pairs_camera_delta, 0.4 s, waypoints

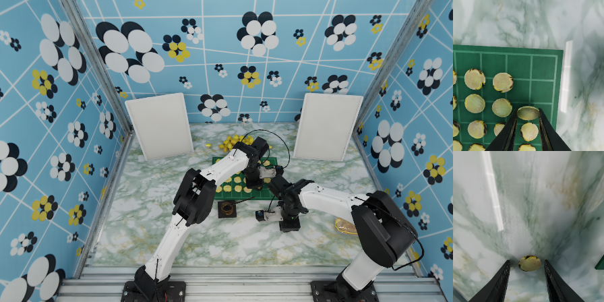R 220 276 889, 2 62 78, 0 -78 62, 51. L 134 143 974, 34 59 73, 3 77 -63, 31. Camera 882, -1 -62 -78

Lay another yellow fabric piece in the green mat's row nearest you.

R: position x=+1 y=+0 z=+1 rotation rx=-0.1 ry=+0.0 rz=+0.0 grip=-27 | L: position x=-1 y=+2 z=+0 rotation rx=-0.1 ry=-0.1 rz=+0.0 grip=+13
